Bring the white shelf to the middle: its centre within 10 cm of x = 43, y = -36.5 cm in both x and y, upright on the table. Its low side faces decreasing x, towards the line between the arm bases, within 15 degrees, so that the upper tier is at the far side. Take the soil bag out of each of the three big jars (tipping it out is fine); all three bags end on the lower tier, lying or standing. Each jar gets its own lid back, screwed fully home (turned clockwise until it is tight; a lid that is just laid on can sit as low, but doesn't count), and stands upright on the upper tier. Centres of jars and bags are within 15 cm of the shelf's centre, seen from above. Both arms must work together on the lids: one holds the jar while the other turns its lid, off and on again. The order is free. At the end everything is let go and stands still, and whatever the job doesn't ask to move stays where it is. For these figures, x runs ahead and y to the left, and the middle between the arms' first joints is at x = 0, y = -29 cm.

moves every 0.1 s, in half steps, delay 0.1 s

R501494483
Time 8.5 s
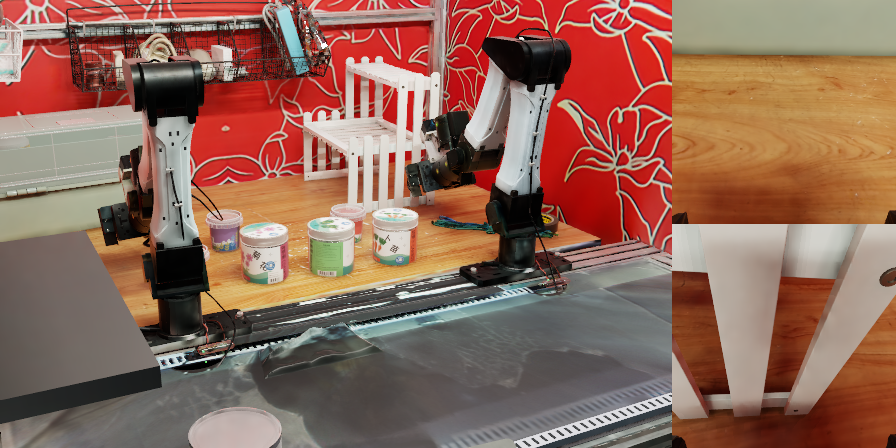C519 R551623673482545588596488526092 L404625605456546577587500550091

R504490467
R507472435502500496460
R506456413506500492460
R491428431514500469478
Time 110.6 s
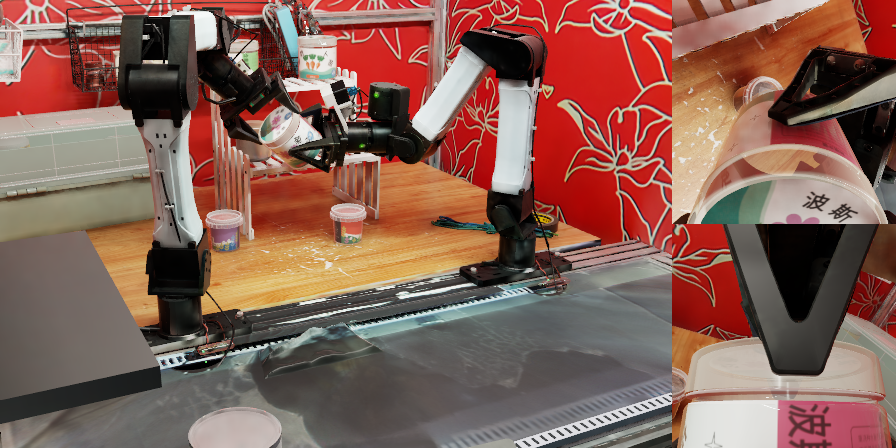C519 R476584610403494477481460590082 L473579608561568541577436492083

R502506496493496495490 L501508494506510507490
R501504498495498498490 L500506496504506506490
R501502498496498498490 L501502498501502503490
R500500500498500499490 L500500500500500500490
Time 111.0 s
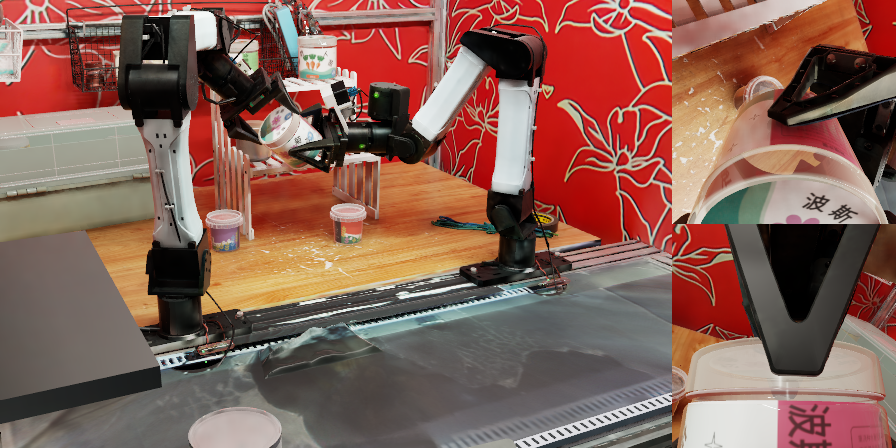C519 R476584610403494477481458589082 L473579608561568541577437491083

hold
R500498500498500499514
R499498502498500499510
R500498504502502501508 L498498504
R501502518511512505500 L484492511491480490490
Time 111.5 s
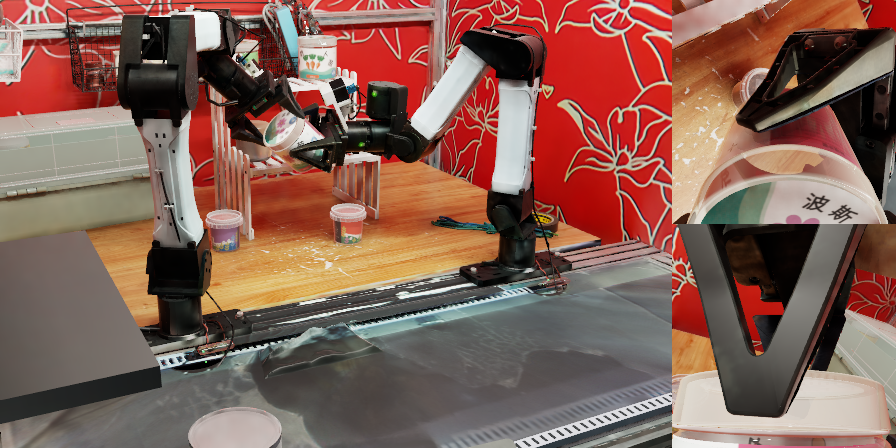C519 R476583607404495471474466590090 L476580606561570538579441481083

R500500524516516507500 L486492511490478487490
R500500524518516508500 L489490510489478486490
R505500524518516508500 L491490509490480487490
R509502519516512507500 L498490505490482487490
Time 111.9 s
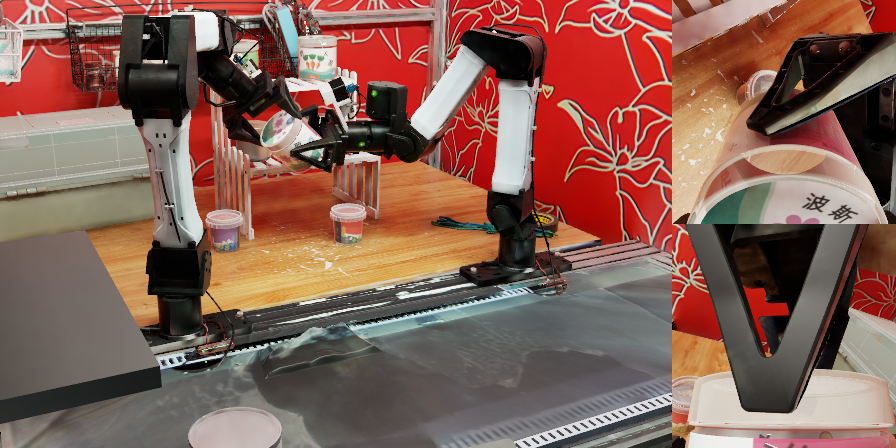C519 R476583607404495471475466591090 L474581607560570539579441483083

R530506516514512504500 L502494505486480487490
R553508519511512500500 L504498502479476488490
R568508510509528489500 L505506502456452485490
R569506498509540480500 L505514504436430483490
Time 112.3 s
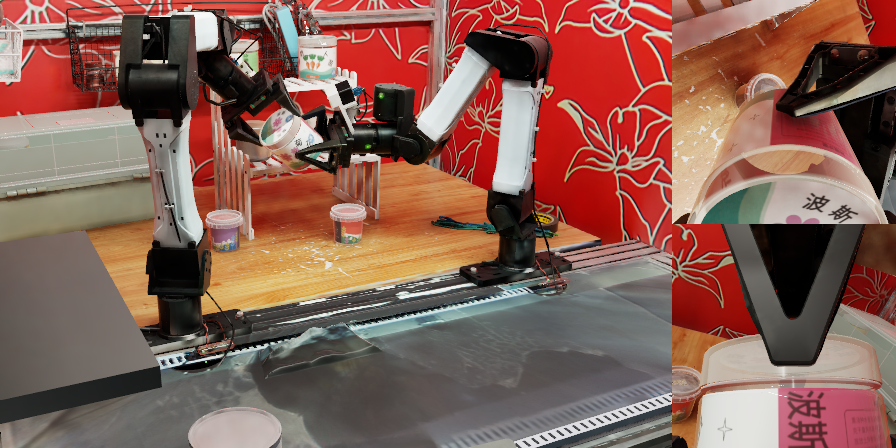C519 R480584610403495477480464591091 L474580608560569540577437493083

R560514483507558464500 L505520504419406480490
R547536482504572451500 L502524501409390479490
R537568496499578443500 L497526497410380482490
R531592520496582435500 L492528494411374485490
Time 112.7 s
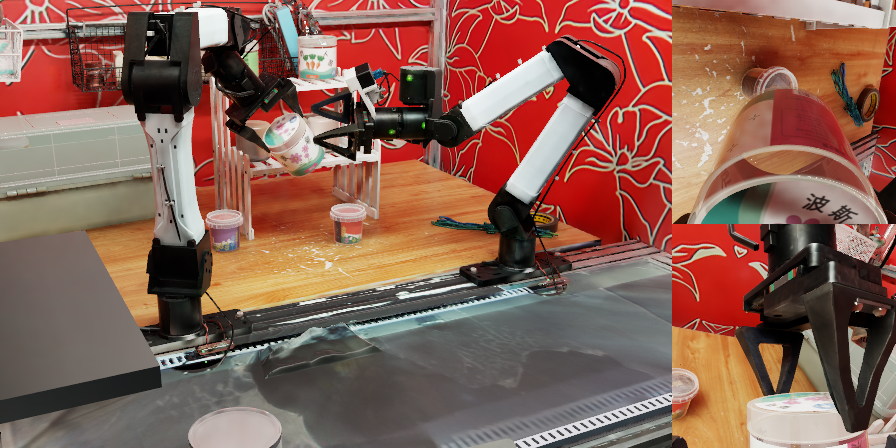C519 R489576601400501497497463593091 L475583609552578536564437544083

R510592546501570444500 L489524491425390491490
R495566555504554460500 L488520488441408496490
R489540554506536476500 L486514487461438498490
R487520540507522488500 L489508486476460500490
